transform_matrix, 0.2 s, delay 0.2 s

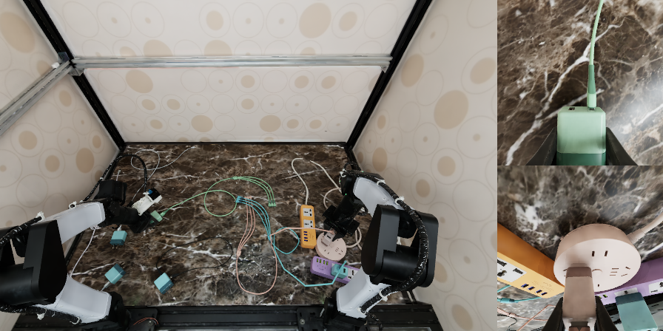R 237 -341 74, -21 17 -96, -70 -72 3, 26. L 318 296 39, 34 -33 -88, -67 -74 2, 40. Camera -60 -58 798, 64 -1 -77, -1 -100 0
right matrix: 0.684 -0.698 -0.213 0.237 -0.677 -0.715 0.173 -0.341 -0.273 0.026 -0.962 0.074; gripper: 0.026
left matrix: 0.656 -0.673 0.342 0.318 -0.587 -0.740 -0.330 0.296 0.476 0.016 -0.880 0.039; gripper: 0.040

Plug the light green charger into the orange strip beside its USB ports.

right matrix: 0.696 -0.692 -0.190 0.236 -0.673 -0.721 0.162 -0.341 -0.250 0.015 -0.968 0.059; gripper: 0.000
left matrix: 0.649 -0.674 0.354 0.319 -0.587 -0.739 -0.331 0.296 0.485 0.007 -0.875 0.083; gripper: 0.000
